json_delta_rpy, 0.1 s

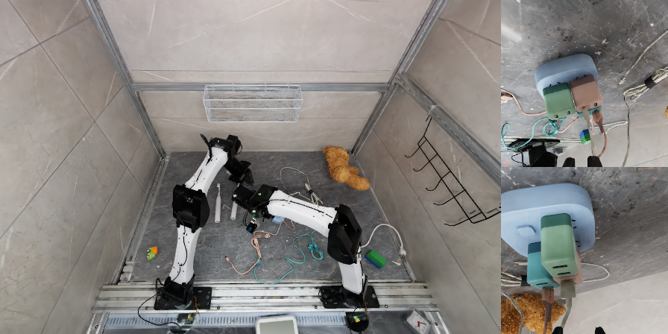R 310 -18 139, 55 -28 -79, 59 80 13, 20. L 404 56 168, -10 -58 -81, 79 -54 29, 10. Camera -121 67 886, 65 -1 -76, -1 -100 1

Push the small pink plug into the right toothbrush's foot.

{"right": {"position": {"x": -11.5, "y": 9.6, "z": -2.9}, "rotation": {"roll": 3.3, "pitch": 0.8, "yaw": -5.0}, "grip": 0.20}, "left": {"position": {"x": -6.8, "y": 7.4, "z": -5.0}, "rotation": {"roll": 3.2, "pitch": -3.2, "yaw": -4.0}, "grip": 0.14}}
